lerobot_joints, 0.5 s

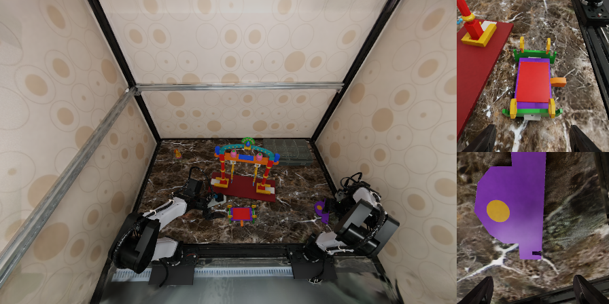R joints -44 81 48 -59 -1 -16, 153 -451 68, 0 4 -100, -49 -87 -3, 74. L joints -19 74 29 -16 51 55, 188 95 95, 0 -83 -56, -100 -1 1, 68. Camera -126 71 897, 65 -2 -76, -2 -100 0
{"right_j1.pos": -43.7, "right_j2.pos": 81.0, "right_j3.pos": 48.2, "right_j4.pos": -58.8, "right_j5.pos": -1.1, "right_j6.pos": -15.8, "right_grip.pos": 81, "left_j1.pos": -19.5, "left_j2.pos": 73.7, "left_j3.pos": 28.9, "left_j4.pos": -16.1, "left_j5.pos": 50.8, "left_j6.pos": 55.0, "left_grip.pos": 74}

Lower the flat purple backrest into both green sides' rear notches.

{"right_j1.pos": -41.9, "right_j2.pos": 81.5, "right_j3.pos": 39.6, "right_j4.pos": -48.3, "right_j5.pos": 0.2, "right_j6.pos": -13.9, "right_grip.pos": 82, "left_j1.pos": -19.5, "left_j2.pos": 73.7, "left_j3.pos": 28.9, "left_j4.pos": -16.1, "left_j5.pos": 50.8, "left_j6.pos": 55.0, "left_grip.pos": 75}
